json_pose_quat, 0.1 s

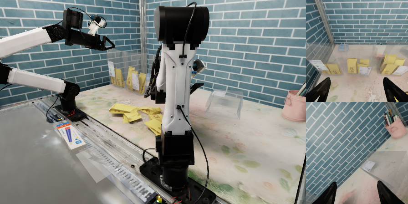R 339 -149 191, 98 -22 3, -13 -71 -69, 67. L 235 301 292, 96 1 -27, 1 -100 0, 88. Camera -292 -502 377, 67 63 -39, 68 -73 0
{"right": {"position": [0.339, -0.149, 0.191], "rotation": [0.196, -0.613, 0.329, -0.691], "gripper": 0.067}, "left": {"position": [0.235, 0.301, 0.292], "rotation": [0.002, -0.796, -0.003, -0.605], "gripper": 0.088}}

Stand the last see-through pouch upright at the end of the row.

{"right": {"position": [0.327, -0.187, 0.179], "rotation": [0.234, -0.582, 0.373, -0.684], "gripper": 0.063}, "left": {"position": [0.235, 0.301, 0.291], "gripper": 0.089}}
